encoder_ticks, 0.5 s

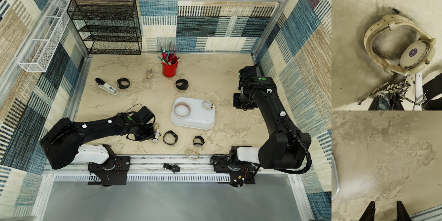R joints 1 72 63 -70 14 9, 239 -341 155, 18 -24 -95, -18 -96 20, 26. L joints -50 71 30 -29 11 -61, 132 103 26, 6 -37 -93, 16 -91 37, 17. Camera -180 25 892, 47 0 -88, 0 -100 0
2065,2864,2765,1256,2205,2148,26,1485,2857,2391,1713,2168,1357,17

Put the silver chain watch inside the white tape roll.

2065,2864,2765,1256,2205,2148,26,1485,2847,2400,1678,2163,1366,0
